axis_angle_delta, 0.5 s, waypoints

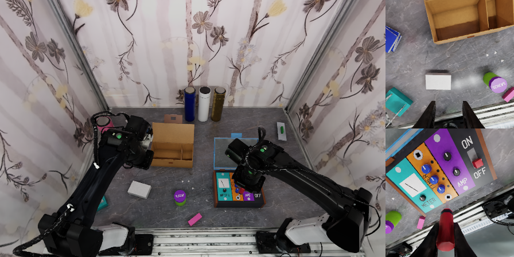R 166 -147 171, 0 -1 -100, -55 -84 1, 20. L 250 238 211, 24 -6 -97, -26 -96 0, 35. Camera -116 62 882, 62 -2 -78, -1 -100 1

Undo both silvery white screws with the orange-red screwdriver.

right position: 0.0 0.1 -1.6; rotation: 0.54 0.46 0.70 1.0; gripper: 0.7
left position: 0.0 0.0 0.0; gripper: 3.5
